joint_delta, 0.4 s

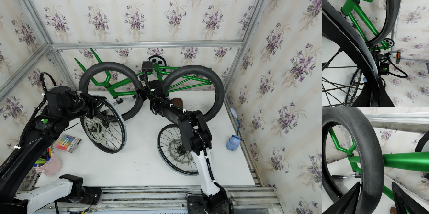R joints 31 129 100 19 -8 -8, 540 75 234, 75 64 -17, 66 -74 12, 69. L joints -10 57 61 -25 19 -81, 315 196 342, 82 -44 -35, 29 -20 93, 15. Camera -156 -99 840, 67 5 -74, 8 -100 0

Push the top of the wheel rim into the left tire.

R505515530488504502499 L449580547607234400485
